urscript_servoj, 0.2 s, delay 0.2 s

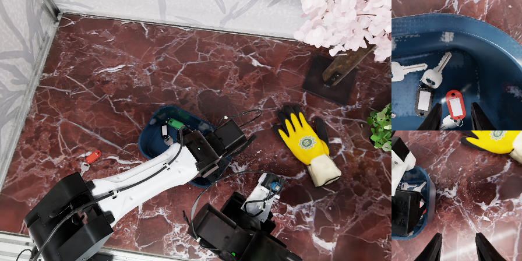R joints 64 83 58 -54 34 84, 208 -96 131, 57 -10 -81, -36 -92 -14, 39. L joints -45 120 86 -45 -3 -15, 304 -4 31, 16 -11 -98, -51 -86 1, 34. Camera 158 15 766, 30 4 -95, 14 -99 1
servoj([1.1215, 1.4571, 1.0184, -0.9374, 0.5956, 1.4606]) # right
rq_move(141) # right
servoj([-0.7933, 2.0919, 1.4959, -0.7812, -0.0450, -0.2665]) # left
rq_move(157) # left

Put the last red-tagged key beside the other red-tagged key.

rq_move(140) # right
servoj([-0.7966, 2.1290, 1.4786, -0.7738, -0.0493, -0.2689]) # left
rq_move(188) # left
